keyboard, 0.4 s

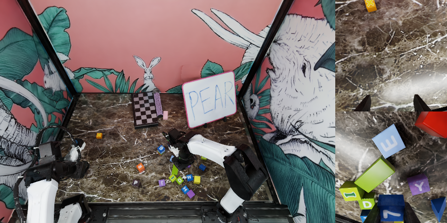R 93 851 344, 0 100 0, 81 0 59, 28. L -359 761 304, 9 88 47, 98 1 -20, 54. Camera 910, 2 78 63, 100 -2 0

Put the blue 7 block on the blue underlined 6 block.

R> a80 r42 w73 q4 x10
